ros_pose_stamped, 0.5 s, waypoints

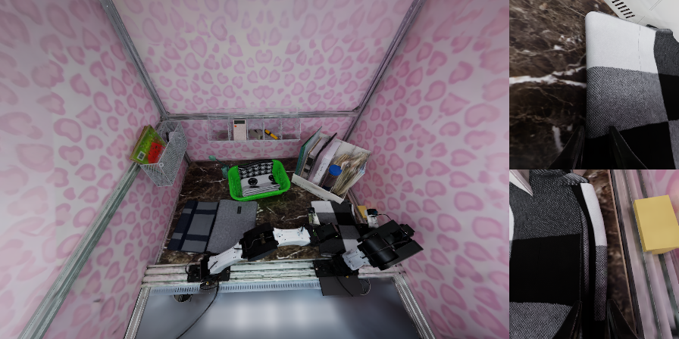R 181 -491 32, 63 5 -77, -8 -99 -14, 25. L 201 -267 27, 59 -40 -70, -9 -90 44, 26. Camera -108 66 898, 64 0 -77, -3 -100 -2
right_pose: {position: {x: 0.1810, y: -0.4911, z: 0.0317}, orientation: {x: -0.939, y: 0.062, z: -0.335, w: 0.051}}
right_gripper: {position: 0.0252}
left_pose: {position: {x: 0.2015, y: -0.2667, z: 0.0268}, orientation: {x: 0.922, y: 0.027, z: 0.311, w: 0.227}}
left_gripper: {position: 0.0256}

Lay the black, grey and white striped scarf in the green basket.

right_pose: {position: {x: 0.1774, y: -0.4914, z: 0.0291}, orientation: {x: -0.944, y: 0.065, z: -0.320, w: 0.045}}
right_gripper: {position: 0.0008}
left_pose: {position: {x: 0.2007, y: -0.2575, z: 0.0217}, orientation: {x: 0.928, y: 0.023, z: 0.308, w: 0.208}}
left_gripper: {position: 0.0000}
